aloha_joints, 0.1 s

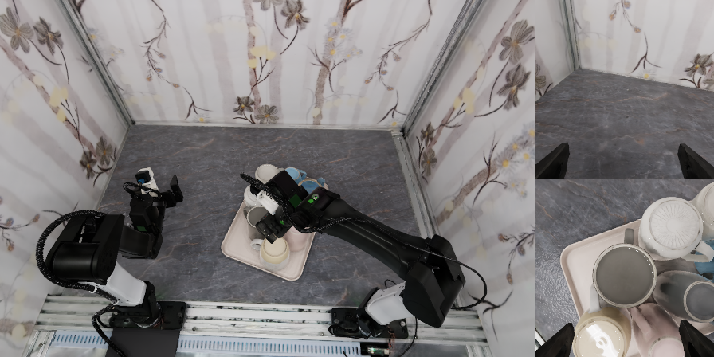R joints 48 83 66 -43 -1 -3, 235 -32 164, 30 38 -88, 78 -62 0, 90. L joints 1 91 14 66 -9 -8, 374 332 127, 97 15 -18, 17 -98 10, 94. Camera -142 -36 921, 56 2 -83, 4 -100 0
[0.026, 1.586, 0.246, 1.156, -0.155, -0.131, 1.00, 0.837, 1.456, 1.147, -0.751, -0.022, -0.053, 0.96]

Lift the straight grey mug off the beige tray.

[0.017, 1.500, 0.328, 0.905, -0.096, -0.187, 1.00, 0.825, 1.552, 1.098, -0.543, -0.057, -0.106, 0.95]
